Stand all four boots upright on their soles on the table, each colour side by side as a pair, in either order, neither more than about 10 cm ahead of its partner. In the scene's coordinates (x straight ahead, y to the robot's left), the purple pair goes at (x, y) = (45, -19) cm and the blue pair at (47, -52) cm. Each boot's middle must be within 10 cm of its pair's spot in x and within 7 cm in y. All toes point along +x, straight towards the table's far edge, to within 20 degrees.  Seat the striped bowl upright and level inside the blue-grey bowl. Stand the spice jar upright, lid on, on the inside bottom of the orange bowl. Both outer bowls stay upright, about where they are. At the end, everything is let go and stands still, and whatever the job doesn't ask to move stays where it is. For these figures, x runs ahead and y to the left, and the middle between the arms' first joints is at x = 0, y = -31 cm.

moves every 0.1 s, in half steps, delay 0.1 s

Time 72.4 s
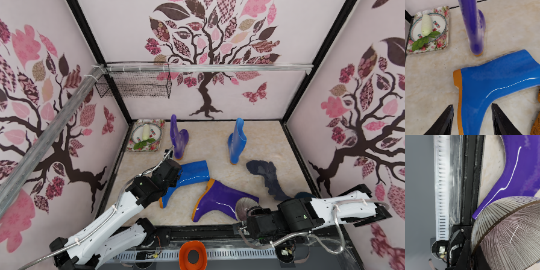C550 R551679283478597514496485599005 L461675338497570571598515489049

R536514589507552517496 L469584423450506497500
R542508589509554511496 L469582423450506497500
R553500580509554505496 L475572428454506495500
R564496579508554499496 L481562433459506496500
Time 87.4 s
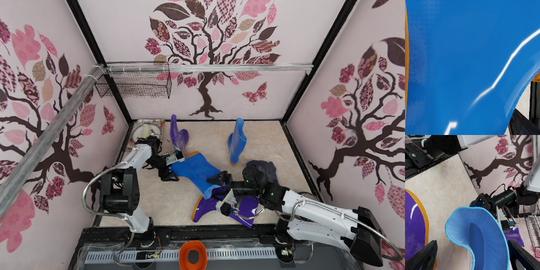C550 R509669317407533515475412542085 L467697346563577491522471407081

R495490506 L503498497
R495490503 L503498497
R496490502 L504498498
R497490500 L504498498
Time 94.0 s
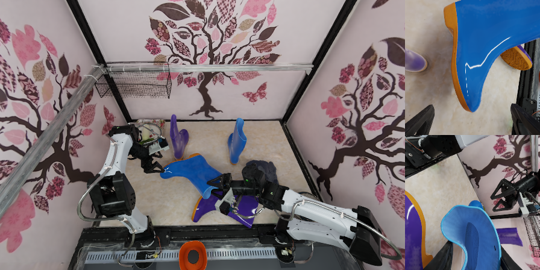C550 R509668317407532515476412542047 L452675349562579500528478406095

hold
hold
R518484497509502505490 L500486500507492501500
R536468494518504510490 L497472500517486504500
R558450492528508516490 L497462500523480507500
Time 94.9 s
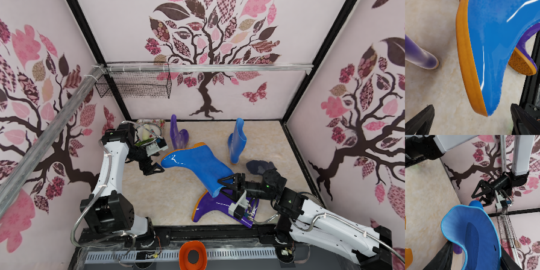C550 R518653314403513521492404526047 L452667346558580517538491408095

R556500524516524500490 L502486510516480503500
R559492533514530502490 L506480508520478501500
R558484537511532502490 L512482505520478501500
R551488539507530501490 L513486506517478502500
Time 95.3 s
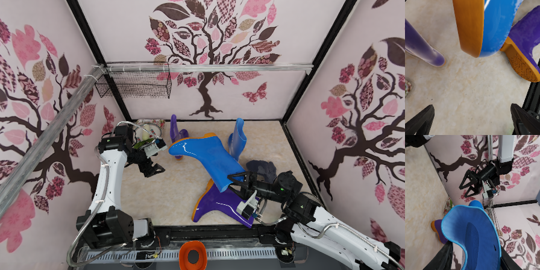C550 R526647316405504531502401516047 L453664344555579528548498412095

R554480544504534501490 L519488503516478500500
R557466547502536504490 L524492502513476498500
R554462541502534504490 L523500501510476498500
R560448544501538508490 L528506498504476498500
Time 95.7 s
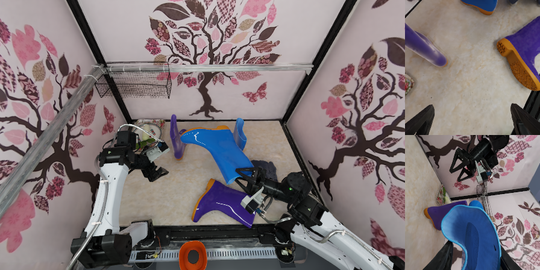C550 R533644320409501542505401514047 L456663341552577536554503416095

R563444544499540510490 L532514496501476498500
R557456541495536509490 L530518499498478499500
R561460545491540508490 L532526496494478500500
R566462549487540510490 L538532493492478501500
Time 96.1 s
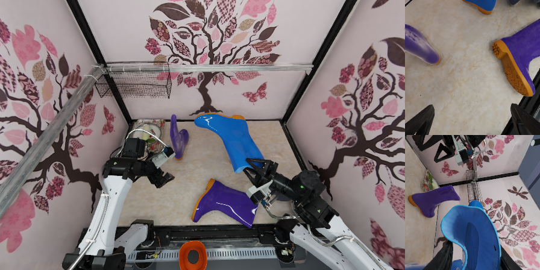C550 R541633326418494558514402510047 L462665335549579538561500421095

R556474543486534507490 L532528496493482502500
R559474545484538510490 L535532490493482502500
R559478548478538510490 L539532489495484503500
R549490545478532507490 L536528492496486502500
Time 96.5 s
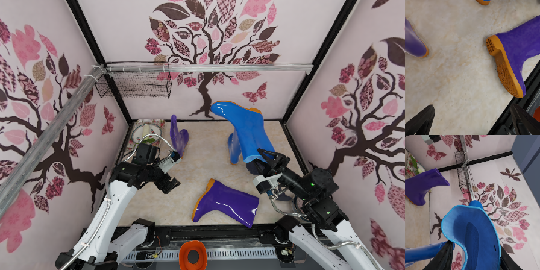C550 R550625330429491570522403510047 L468671329545583533565495424095

R552496553474534509490 L539528489497486503500
R555502555472536511490 L543530487497486503500
R546506548474530509490 L540526487500490503500
R551508552472532511490 L543528484502488501500
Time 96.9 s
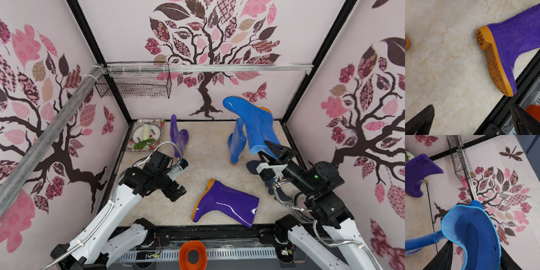C550 R556621336440495580529406516047 L475677322542587527565492424095

R553510551470534514490 L545530481503488500500
R547508543474530512490 L541524486504490498500
R547512546473532513490 L544526485504488498500
R550516549470532516490 L548528484506486500500
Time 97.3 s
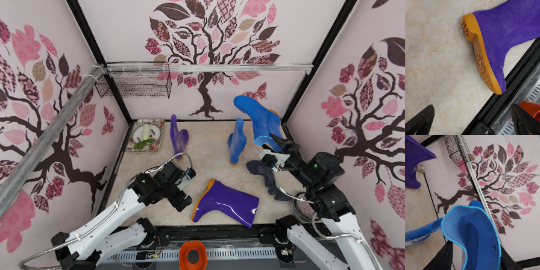C550 R562621343451502587537410523047 L480682314539589523565491424095

R546516542473528513490 L546526487506490500500
R550518546471530515490 L547532482506488500500
R550522546469530518490 L548538484508484499500
R544522538473526516490 L544534485508488499500
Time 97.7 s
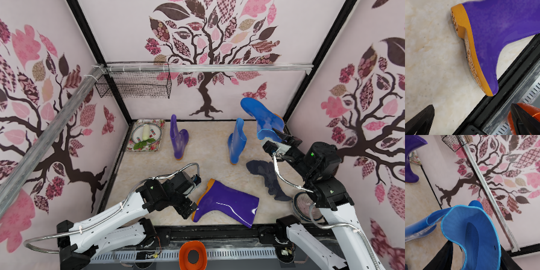C550 R566622350461511591546416530047 L485687308536591522565493424095

R547520541472530521490 L544534485510486498500
R550522543469532524490 L543532490513484498500
R555524553465534528490 L540530487514486496500
R559532557462536528490 L536526492512488495500
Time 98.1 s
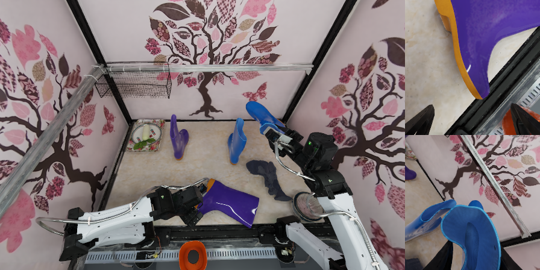C550 R571623357469520593557426535047 L490693301531592523566496425095

R556538554463538531490 L526512507512486492500
R552540550463536534490 L522504514511488491500
R549540547463536537490 L518500516509492492500
R549538547465536538490 L517500514508494494500
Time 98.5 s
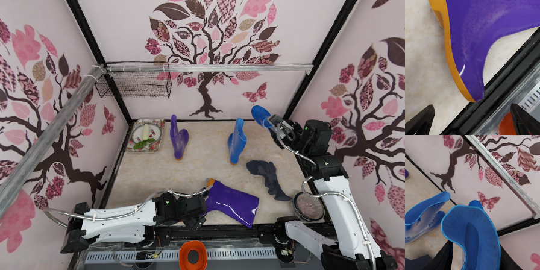C550 R577626366479531593572441536047 L492695299531592526568498427095

R546538548466538539490 L515502513507496495500
R543540548465538541490 L515502513507496495500
R542542547466538542490 L513502509507498495500
R540544545466538542490 L510502506
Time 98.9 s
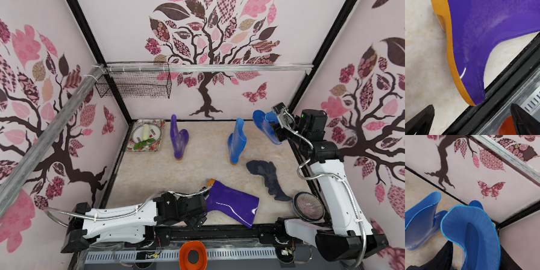C550 R581628375485540590586460532047 L493696300531591528570498428095

R539548544466538542490 L506500502
R534550543466538545490
R533554542466540545490
R531556540466540545490
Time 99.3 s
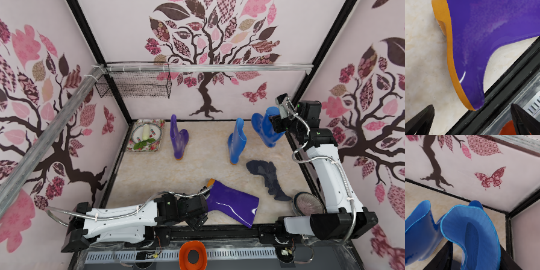C550 R583631384489548587596481522047 L494696301533589530570498429095

R530560542466542545490
R529562540468542546490
R527564536468542543490
R525564529469538542490
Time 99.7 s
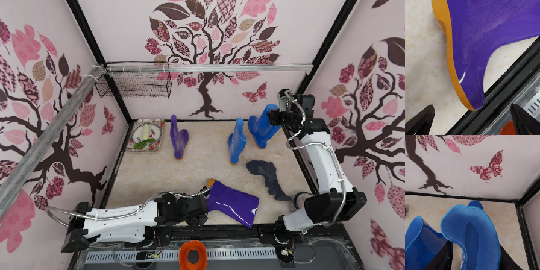C550 R584635393491554583600503509047 L494696301533589530570499429095

R523558520473534535490
R522558508475528526490
R518556497479522519490
R519554493481518513490
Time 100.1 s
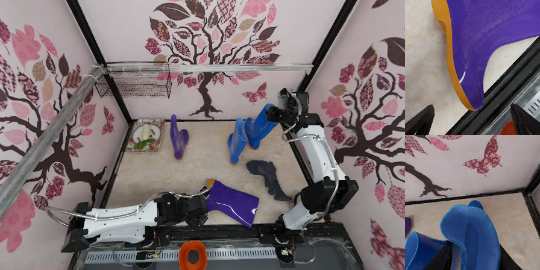C550 R585639399492559581598518497047 L494696301533589530570499429095

R518556492481516510490
R519562493482514508490
R518566494482514508490
R518566494483514507490
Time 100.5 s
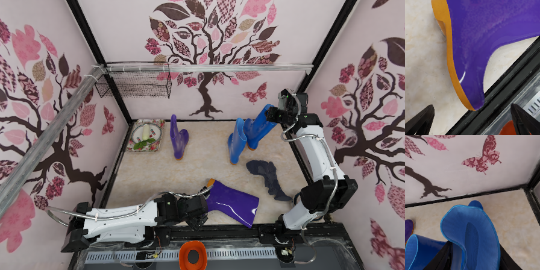C550 R585641399492560580598521494047 L494696301533589530570499429095

R518556494483512507490
R517546493485512505490
R518540492486512504490
R518540492486510504490
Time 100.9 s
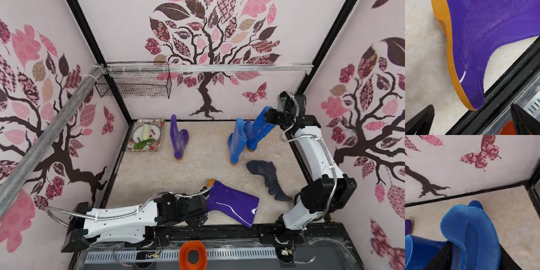C550 R585644399492561579597522493047 L494696301533590530570499429095

R518540492486510504490
R516542490486510504490
R513540490486510504490
R511532491487506502490
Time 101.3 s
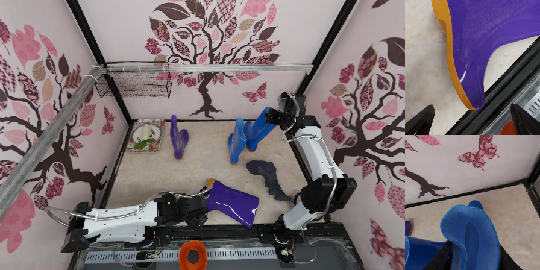C550 R586646399493562578597523490047 L493696301532590530570499429095

R505520494492504501490
R502512494
R501508496
R498508496
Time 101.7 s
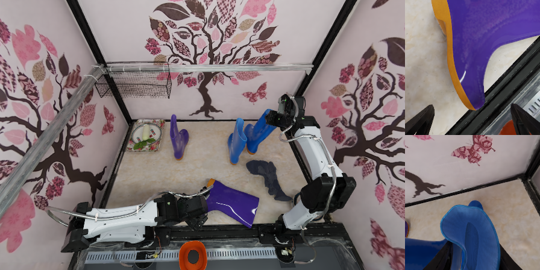C550 R587648399495564577596523487047 L493696301532590530570499429095

R498506499
R498504499
hold
hold
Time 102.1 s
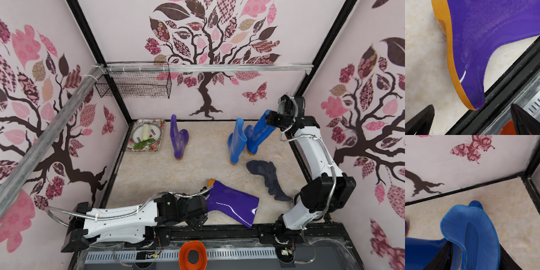C550 R587649398495565576596523487047 L493696301532590530570499429095

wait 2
R483516498503496500490 L511520512499500502500
R469532497504494498490 L523542522499498504500
R463536497506494500490 L532566530
R460510497511492499490 L537572534
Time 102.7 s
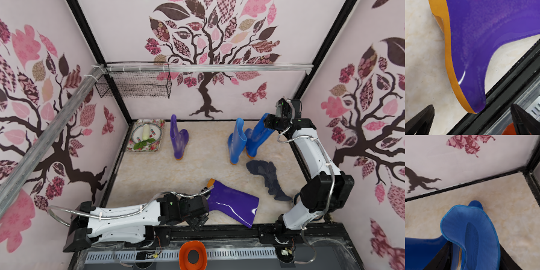C550 R586657398495568573597522486047 L494700302529591529570500429095

R465482501518494500490 L539560531504502493500
R472482502516496500490 L542540528505502488500
R477490502514496502490 L542530525505502488500
R482494503511496502490 L537526524504500490500
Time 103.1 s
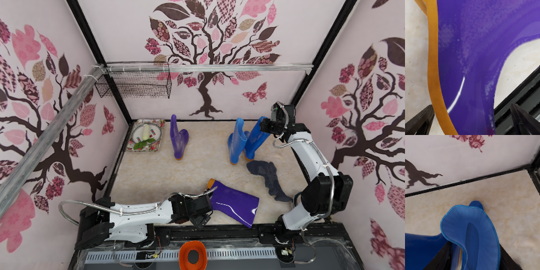C550 R583660397495567574597520489047 L496711305527592529570501429095

R486498501510498504490 L529524522502500491500
R486502504509498502490 L523522520504500493500
R486504504506498502490 L521516518504500493500
R488506505506496502490 L520516517502500494500
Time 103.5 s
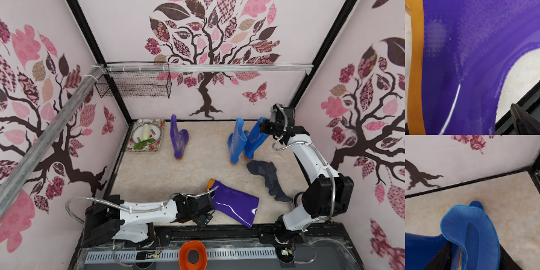C550 R582660397495564576597521489047 L499715307529591529570500429095

R488508505 L517516517
R488512505 L515516516
R488512505 L514516515
R488512505 L512510513
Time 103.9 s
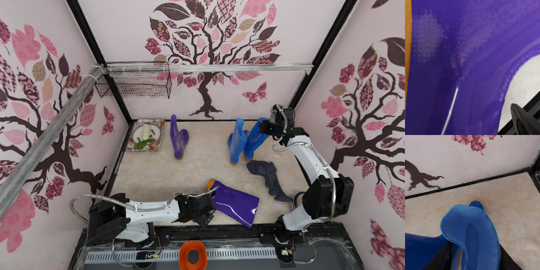C550 R582661397495563577597521490047 L501717308530591529570500429095

R488510505 L509506511
R489510504 L508502509
R489510504 L506502508
R487510502 L505502510
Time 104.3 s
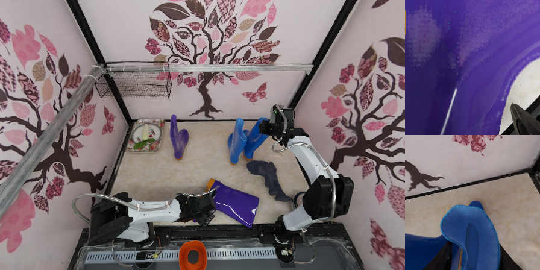C550 R582661397495563578597521490047 L501718308531591529570499429095

R489510504 L503502508
R489508504 L505502507
R490508502 L505502504
R490508502
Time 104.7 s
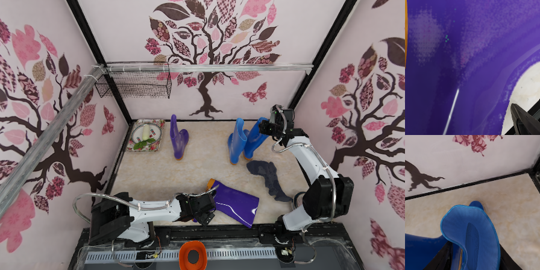C550 R582661397494562578597521490047 L502718309531590530570499429095

R490508502
R490508502
R490508502
R490494502
R490480502
R477476502
R466474502
R462474499
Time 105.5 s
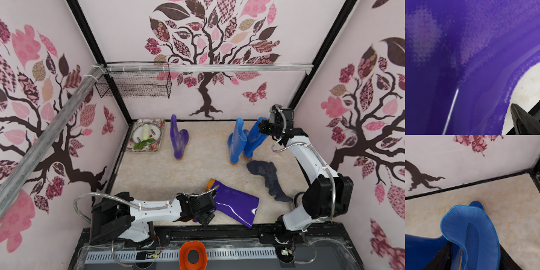C550 R581661398495563578597521490047 L502719309531590529570499429095

R467476498
R474484496499498507490
R480490496499498507490
R481496497499498507490
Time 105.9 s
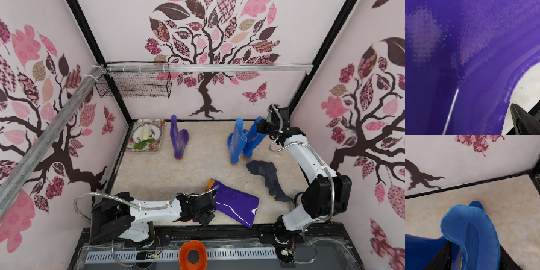C550 R579661398496563578598518490047 L502719309531590529570499429095

R481502497499496507490
R481508497499496507490
R481512497499496507490
R481512497499496507490
R480512499499496507490
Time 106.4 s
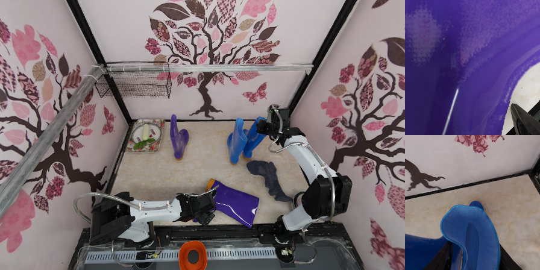C550 R579661398497562578598519489047 L502719309531590529570499429095

R480512499498496509490
R480510499498496509490
R482510500496496507490
R482512500496496507490
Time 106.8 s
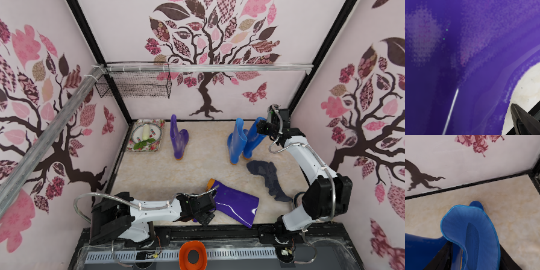C550 R579661397497562578598519490047 L502719309531590529570499429095

R480512501496496507490
R482510500496496507490
R482510500496496507522 L502498501500500500460
R482510500496496507522 L502498501500500500460
R482510500498496506520 L504500501501502498460
R495518493493498499500 L506500500500500497460
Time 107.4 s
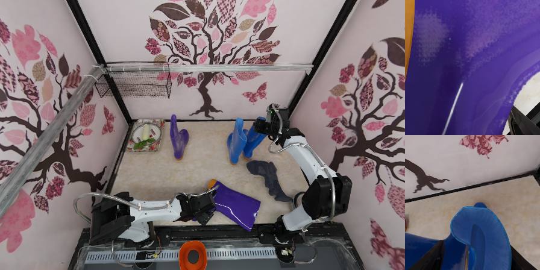C550 R577659399493560580597523492067 L501718309530591530570500429084

R506526490490500496500 L504500498500500497460
R508526488488502495500 L504500498
R508526488488502495500 L504500498
R508526488488502495500 L504500498
R509508468490502496500 L503500500
R512492447490502496500 L503500500
R515462410488502495500 L504480498
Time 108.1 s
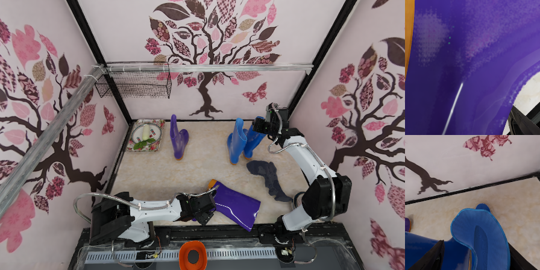C550 R576659398492559580597524492068 L501718309530591530570500429084

R518430375490502496500 L503460500
R507404363504490490500 L503422500
R497396360515478486500 L503388500
R481420372522464477500 L503362505504506493490
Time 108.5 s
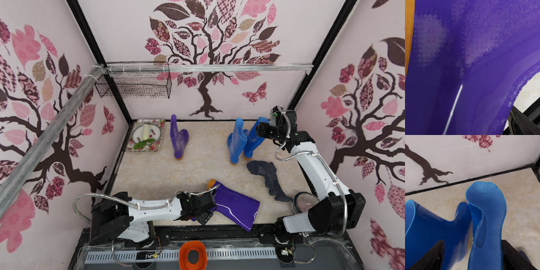C550 R576652383490562578597523494068 L501715309527592528570501429084

R473454384522456469500 L498356509507512492490
R467478398524450463500 L474376515507524501490
R466482405530448462500 L457396516508536509490
R468480412535448462500 L446418520506544511490
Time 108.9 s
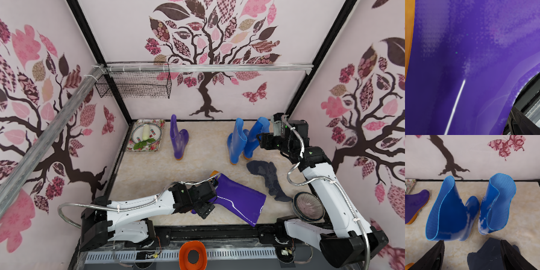C550 R571647366478556580598512518068 L501696312531590529567501426084

R467472416543446463500 L446430520506548511490
R465474425548446465500 L448446521502550507490
R462480430551446465500 L451458523498550506490
R460488433553446466500 L451472529492548501490
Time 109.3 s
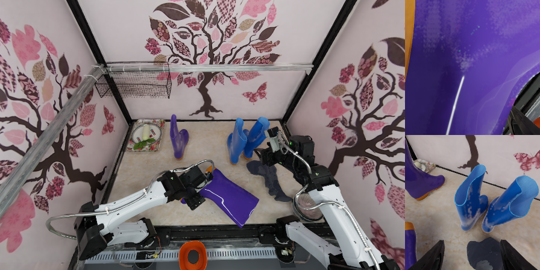C550 R565649352463549579589494545068 L491690319527593524554506416084

R459490438554446468500 L453484530490546496490
R457494442557448470500 L453496533485542493490
R455498445559448472500 L453504533484540488490
R451502450559446474500 L452504535483538483490
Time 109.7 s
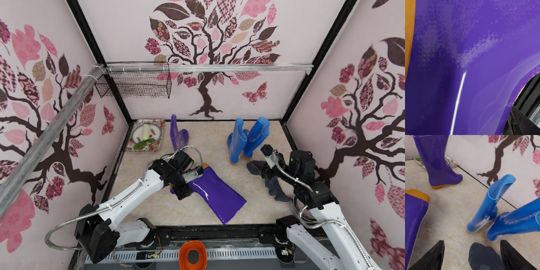C550 R559654342447539575571472565068 L479691328525596514544502410084

R450504451561446476500 L453504536486536477490
R449504456561446479500 L457504534486536470490
R447508454560446480500 L458506533489536464490
R449502456563446483500 L461510530490536460490
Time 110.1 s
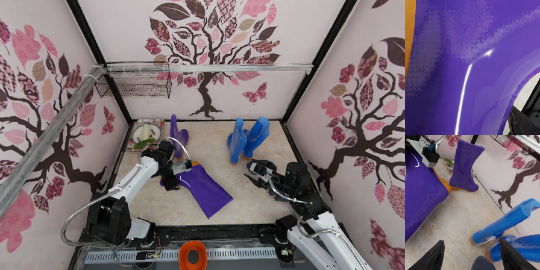C550 R551662335430531564546451574068 L465697337529596502537491408084

R449500456564446484500 L462510528494536455490
R451500455566446485500 L472508523498532453490
R451500455566446488500 L480502514499530452490
R453502457566446488500 L497490503501524456490
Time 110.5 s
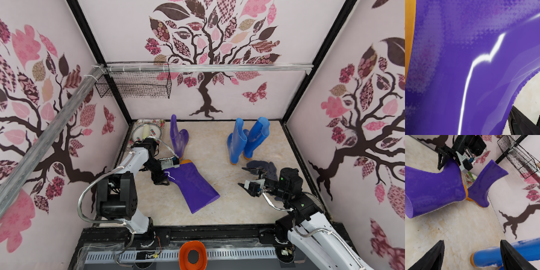C550 R543669328416525548520432571068 L452705345540592495527483405084

R453506457564446490500 L510482498501520462490
R454512458564448490500 L526472488500514466490
R454514458566448491500 L536466483498510472490
R456518459567448492500 L538464480495506475490
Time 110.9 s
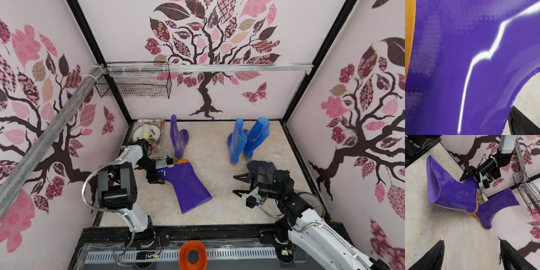C550 R535675322406522527496417556068 L448708348546588494518483403084

R458520463567448492500 L537464479494502476490
R463518466564454497500 L537466479491502477490
R469514468559458498500 L537466476491500477490
R478506476550468503500 L535468478491500479490
